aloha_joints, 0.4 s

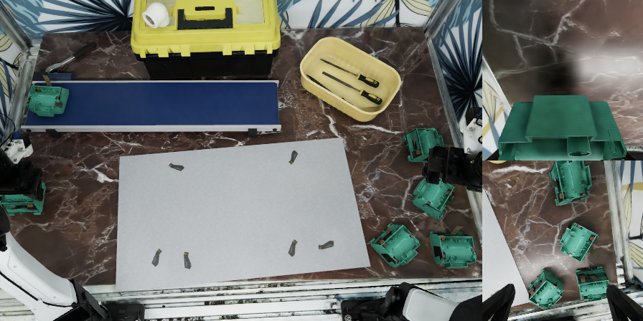R joints -25 77 69 -68 -2 -13, 251 -408 178, 23 -5 -97, -21 -98 0, 93. L joints 31 114 82 -69 -7 29, 262 489 55, -24 0 -97, 2 -100 -1, 72. Camera -4 6 871, 39 -1 -92, -2 -100 0
[0.545, 1.991, 1.431, -1.206, -0.130, 0.504, 0.78, -0.431, 1.351, 1.202, -1.187, -0.041, -0.222, 1.00]

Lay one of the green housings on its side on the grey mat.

[0.545, 1.988, 1.432, -1.247, -0.136, 0.504, 0.66, -0.431, 1.351, 1.202, -1.187, -0.041, -0.222, 1.00]
